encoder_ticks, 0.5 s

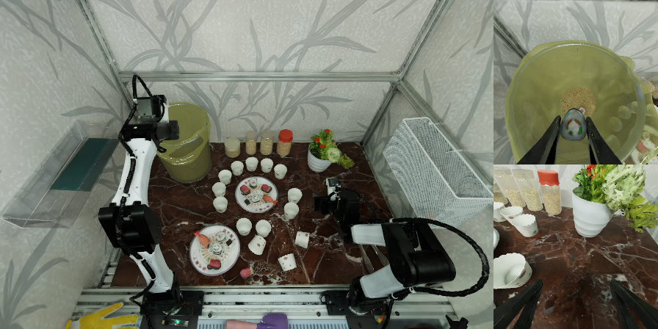R joints 5 89 23 38 1 -6, 382 -272 70, 88 7 -46, 13 -99 9, 94. L joints 6 106 114 -47 1 1, 513 343 313, 77 4 -63, 5 -100 0, 33. Camera -115 56 875, 63 0 -77, 0 -100 0
2106,3058,2306,2485,2057,1978,94,2119,3250,3343,1509,2061,2057,33

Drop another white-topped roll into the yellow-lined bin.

2106,3058,2306,2485,2057,1978,94,2115,3258,3358,1553,2043,2043,29
